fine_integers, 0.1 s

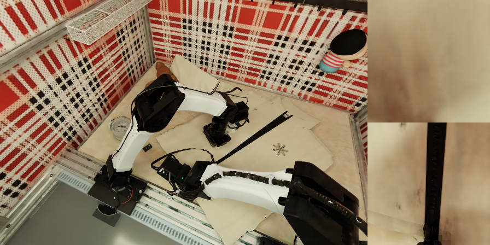R 95 76 34, 30 20 -93, -49 -81 -33, 9. L 296 34 22, -2 2 -100, -59 -81 0, 7. Camera -116 -7 700, 55 24 -80, 40 -92 0
9464,7584,3401,-27223,8022,-3393,866,29591,3390,2233,-29724,9730,465,672

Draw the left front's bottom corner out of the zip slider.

9578,7436,3482,-27182,8106,-3544,0,29684,3311,2335,-29949,9234,300,0
